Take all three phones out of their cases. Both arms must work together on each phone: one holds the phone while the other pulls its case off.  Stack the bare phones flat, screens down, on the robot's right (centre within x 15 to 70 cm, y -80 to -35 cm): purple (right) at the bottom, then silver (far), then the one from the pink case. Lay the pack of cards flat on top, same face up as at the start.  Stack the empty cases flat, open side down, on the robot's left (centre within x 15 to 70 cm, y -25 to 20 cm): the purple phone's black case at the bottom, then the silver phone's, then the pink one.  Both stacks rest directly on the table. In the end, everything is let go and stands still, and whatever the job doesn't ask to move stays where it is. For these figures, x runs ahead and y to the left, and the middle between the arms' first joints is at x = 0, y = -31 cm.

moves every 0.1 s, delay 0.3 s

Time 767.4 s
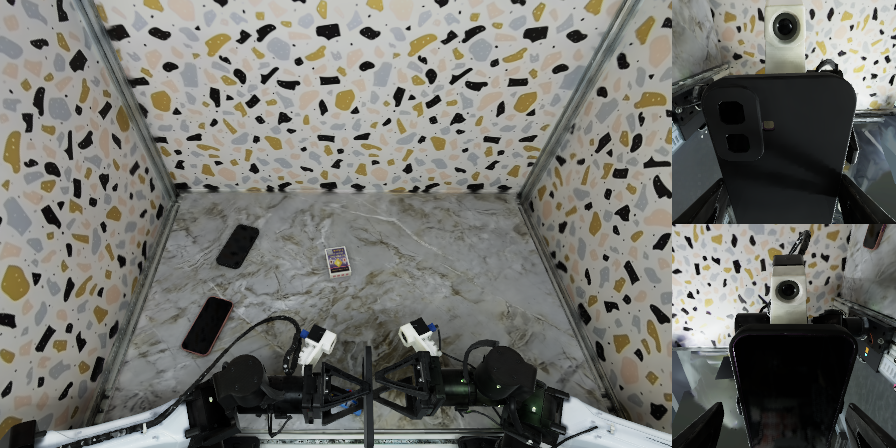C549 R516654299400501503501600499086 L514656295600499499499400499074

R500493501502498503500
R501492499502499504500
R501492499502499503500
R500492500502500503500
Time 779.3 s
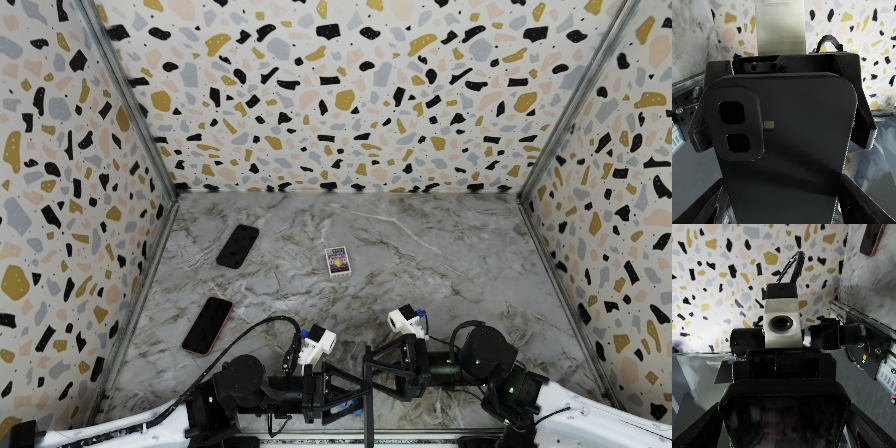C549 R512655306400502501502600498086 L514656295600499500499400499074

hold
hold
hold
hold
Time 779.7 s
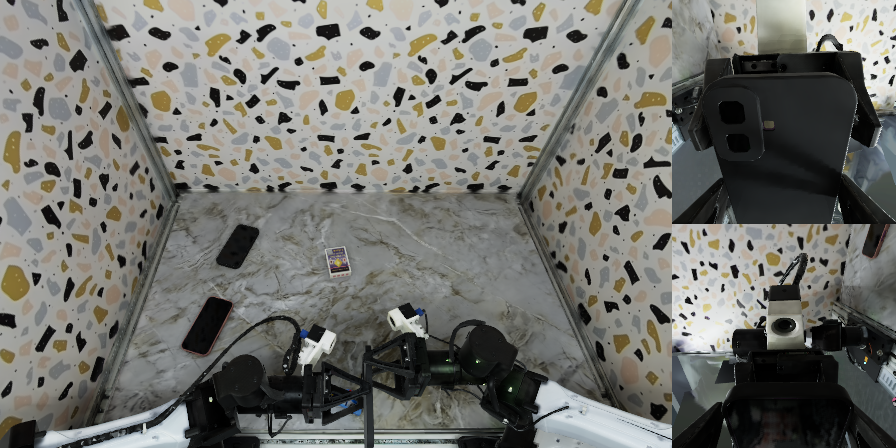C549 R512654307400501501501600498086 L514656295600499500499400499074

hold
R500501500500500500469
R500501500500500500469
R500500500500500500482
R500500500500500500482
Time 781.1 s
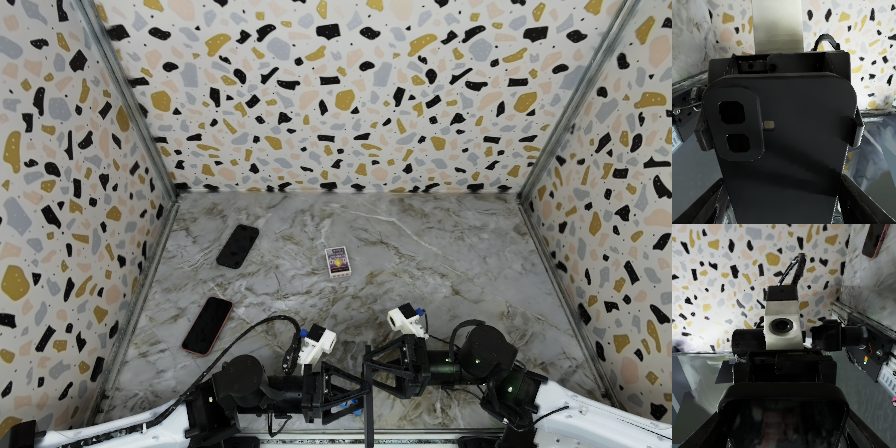C549 R512655307400502501502600498074 L514655295600498500498400499074

hold
hold
hold
hold
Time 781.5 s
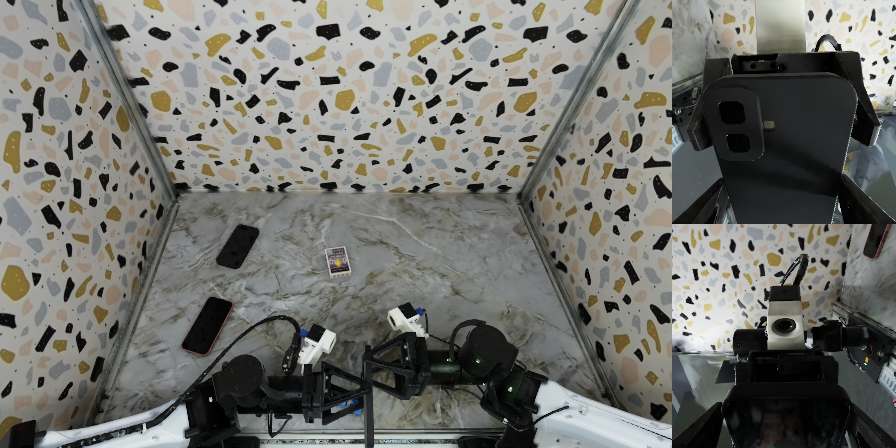C549 R512654307400501501501600499086 L514655295600499500499400499074

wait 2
R500501502
R500501504
R500501506
R500500507
R500498506
R500496506
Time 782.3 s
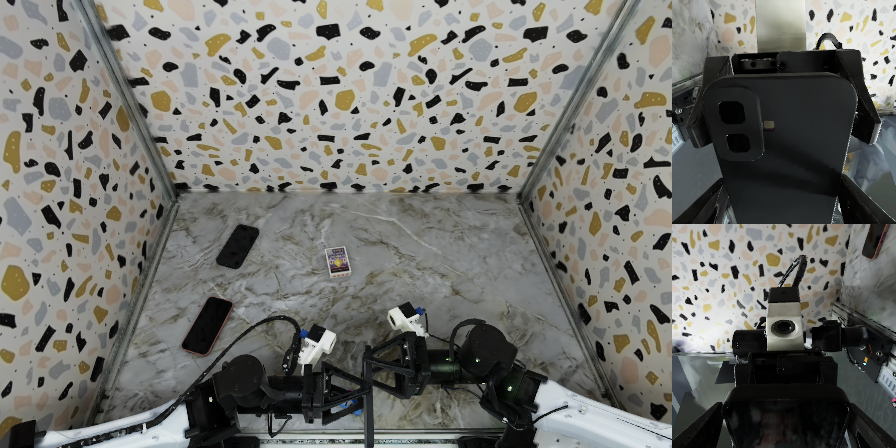C549 R512655307400502501502600498086 L514656295600499500499400499074

R499494504
R499494502
R499493500
R500494500
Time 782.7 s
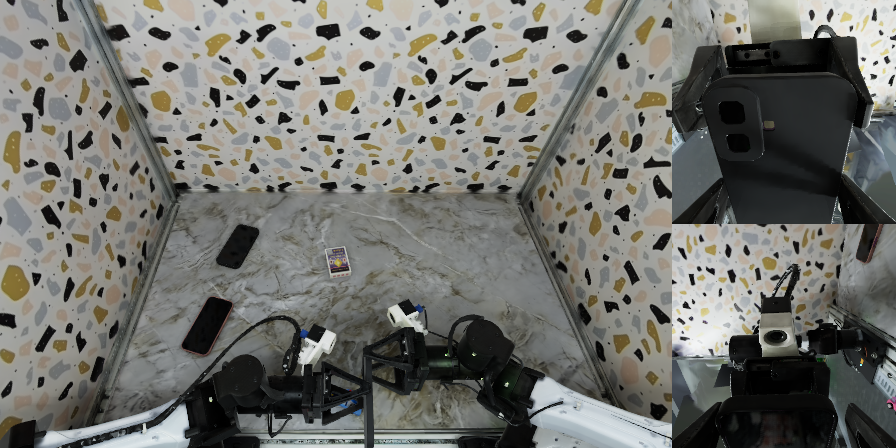C549 R513656310400503502503600497086 L514656295600499499499400499074

R500495501
R500494501
R499495501
R499497500
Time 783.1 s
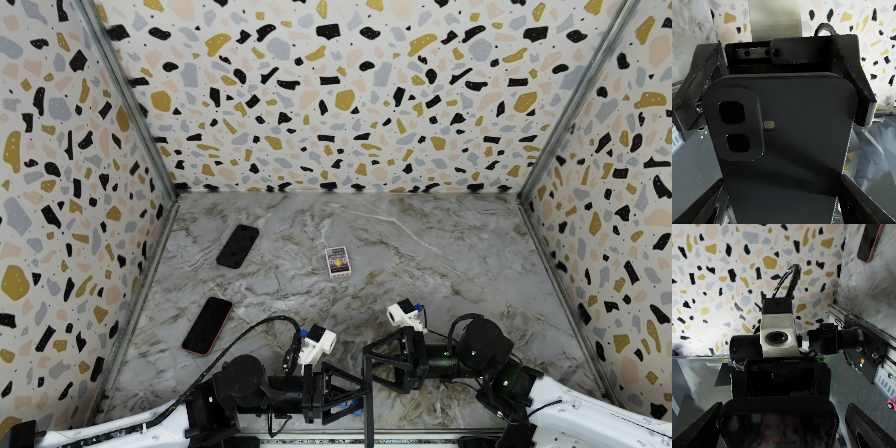C549 R512656310400503501503600497086 L514656295600499499499400499074

hold
hold
hold
R500501500500500500469
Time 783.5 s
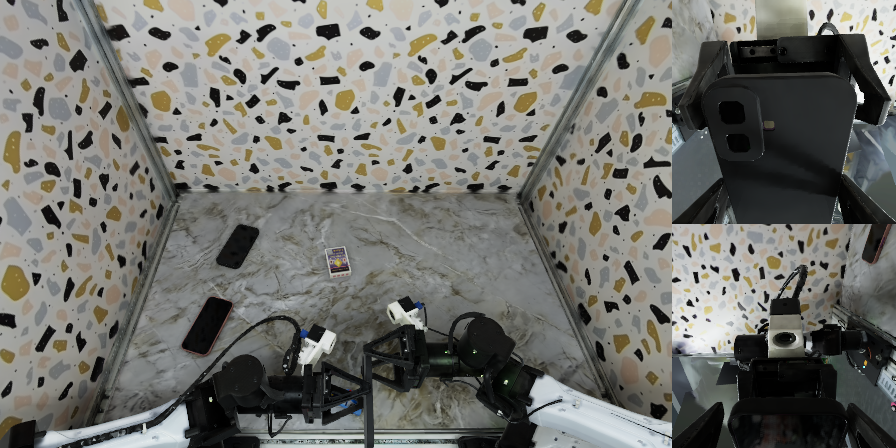C549 R512654310400501501501600498086 L514656295600499499499400499074

R500501500500500500469
R500500500500500501482
R500500500500500500482
R500500500500500500482
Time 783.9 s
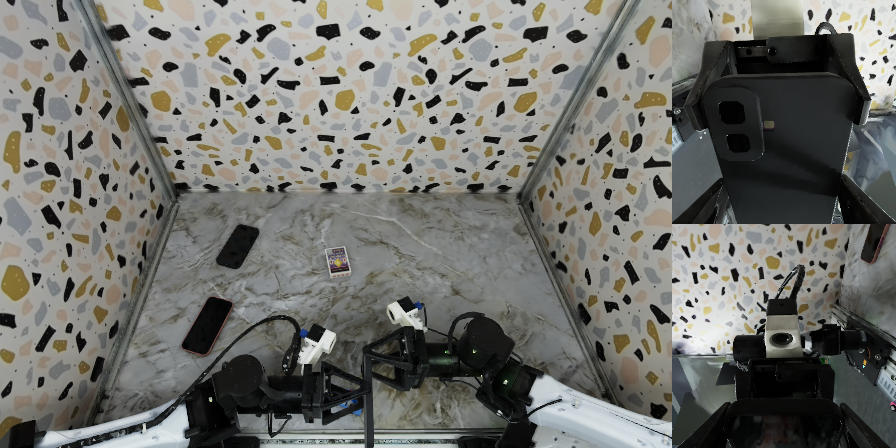C549 R512655310400502501502600498074 L514655295600498499498400499074

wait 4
R500500500500500500514
R500500500500500500514
R500500500500500500512
hold
R500502500
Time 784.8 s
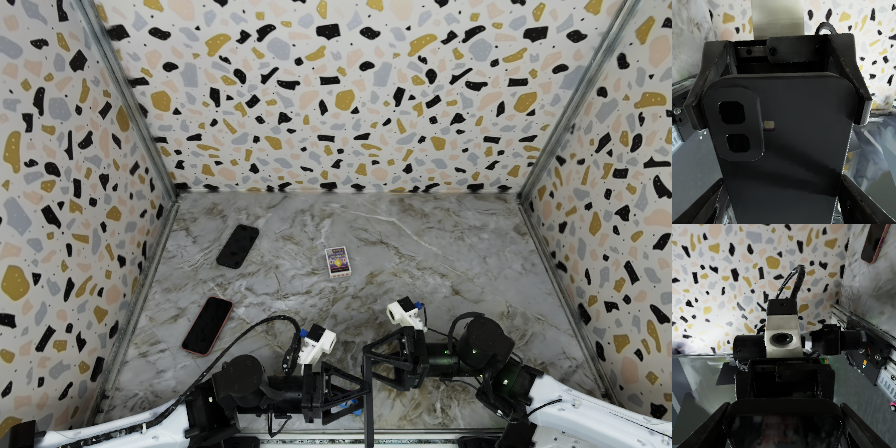C549 R512654310400501501501600498080 L514655295600499499499400499074

R500502500
R500502500
R500502500
R500502500
R500502500
R500502500
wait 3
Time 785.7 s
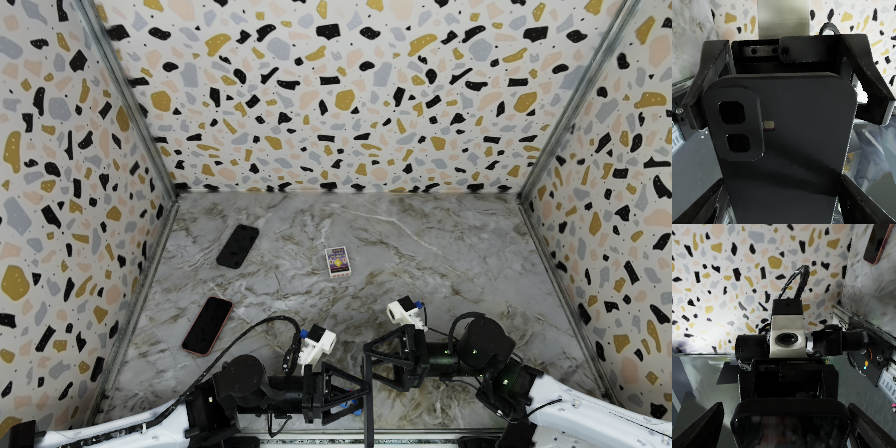C549 R512654310400501501501600499086 L514656295600499499499400499074

hold
hold
hold
R502499498
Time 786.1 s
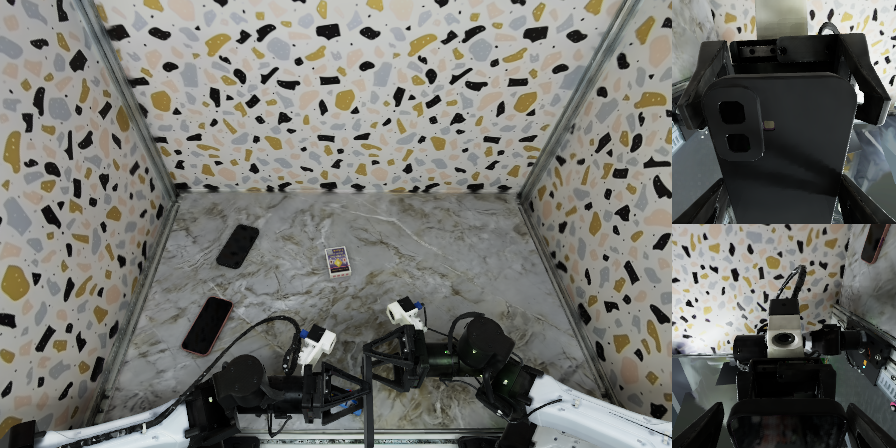C549 R512655310400502501502600498086 L514656295600499499499400499074

R503499497
R505499496
R506499495
R504501496
R503503498
R502504499
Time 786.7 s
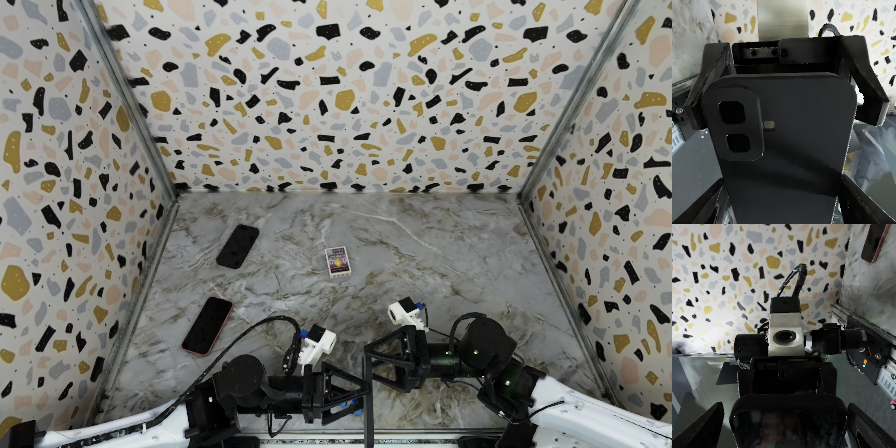C549 R513654309400501501501600498086 L514656295600499499499400499074

R501504499
R501504499
R502504499
R502504499
R501504499
R501504499
R501504499
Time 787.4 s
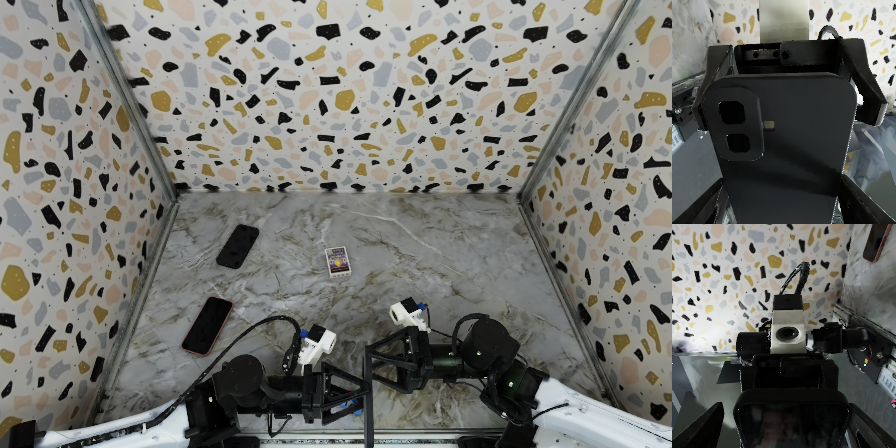C549 R514653309400501501501600499086 L514655295600499499499400499074

R501503499
hold
hold
hold
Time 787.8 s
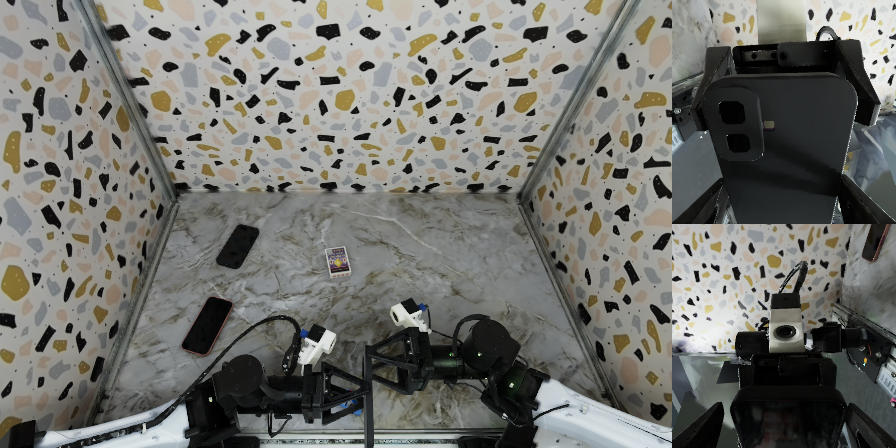C549 R514654309400501501501600498086 L514655295600499499499400499074

hold
R500501500500500500463
R499500500500500500463
R499499500501500501477
R499499500501500501477
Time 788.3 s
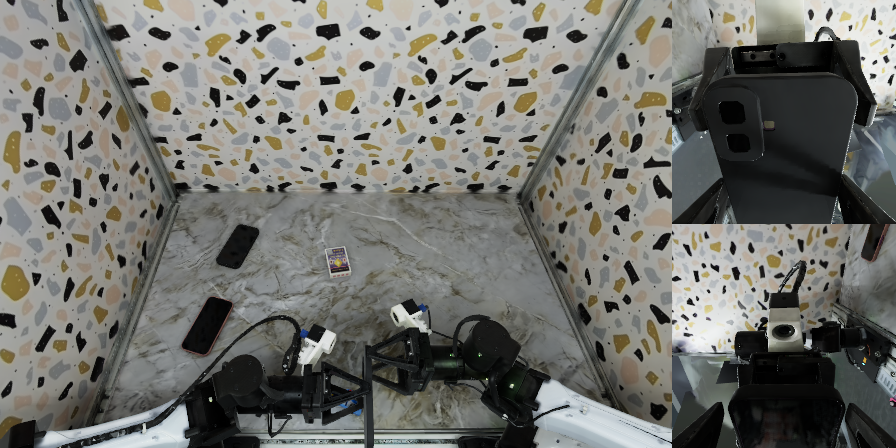C549 R514654309400501501501600498080 L514655295600499499499400499074

R500499501501500501477
hold
hold
hold
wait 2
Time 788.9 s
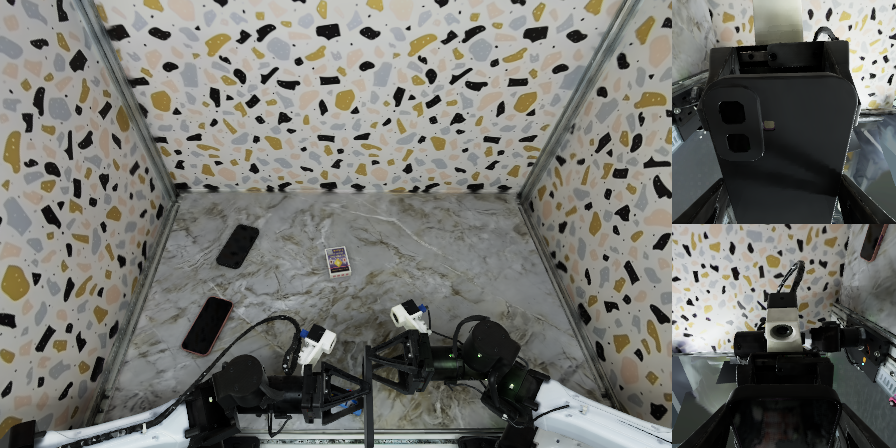C549 R514655309400501501501600498074 L514655295600499499499400499074

hold
L500500500500500500514
L500500501500500500512
L500500501500500500509
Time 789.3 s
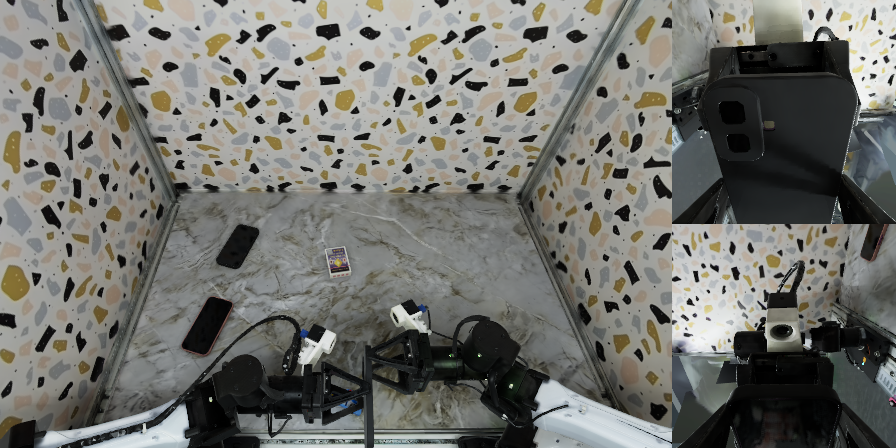C549 R514655309400501501501600498074 L514655295600499499499400499074

R500496500
R500496500
R500496500
R500496500
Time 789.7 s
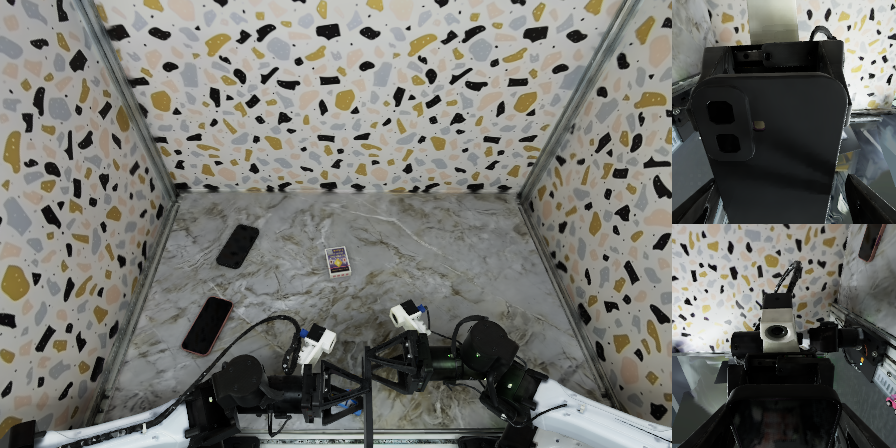C549 R514656309400502501502600499074 L514655295600498499498400499085

R500496500
R500496500
R500496500
R500497500
R500497500
R500497500
R500498500
R500498499
R500498499
R500498499
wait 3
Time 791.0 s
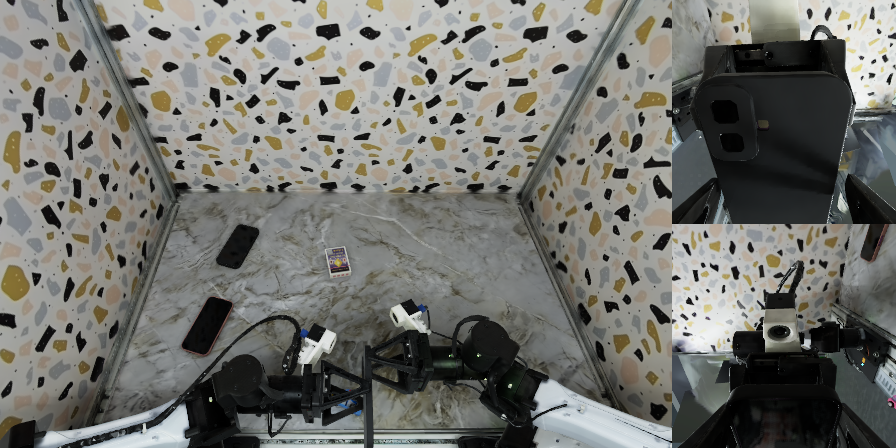C549 R514655309400501501501600499074 L514655295600498499498400499085

L497501500
L494501500
L492502500
L491505498
L494507498
L497511499498501504500
L500513499498501504500
